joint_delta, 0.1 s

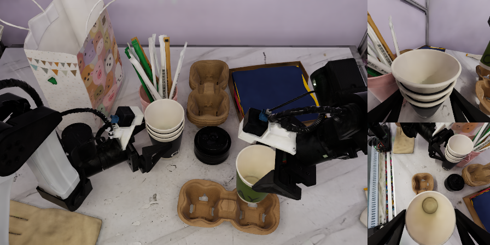R joints 10 68 59 -63 -35 -63, 212 -161 189, 14 61 -78, 98 -19 3, 88. L joints -24 123 32 85 34 3, 351 41 88, 53 -85 -7, -85 -53 2, 78. Camera -104 -30 722, 61 2 -79, 2 -100 -1

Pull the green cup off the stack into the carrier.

R481477471471479471498 L500500500500500500497
